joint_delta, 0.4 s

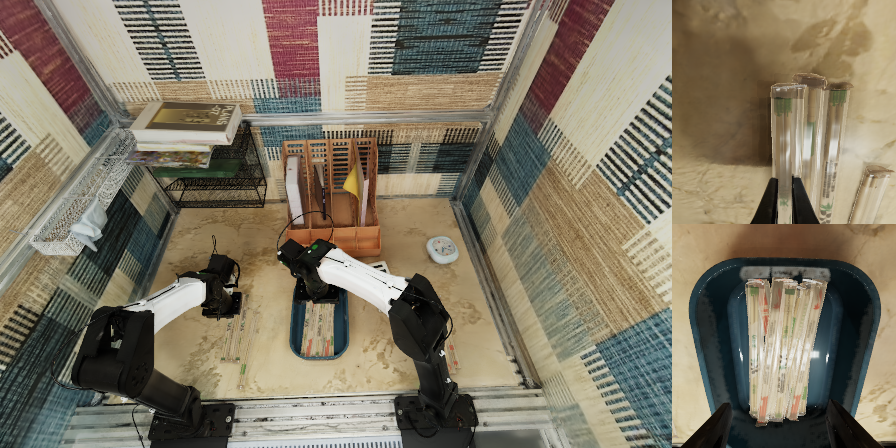R joints 50 112 97 -70 4 50, 266 -14 120, 10 2 -100, -1 -100 -2, 69. L joints -11 90 49 -39 -3 -11, 279 261 28, 14 2 -99, 1 -100 -2, 9. Camera -112 -59 915, 63 -1 -77, -3 -100 -1

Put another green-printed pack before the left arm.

R501504497496510509501 L516509482538511515491
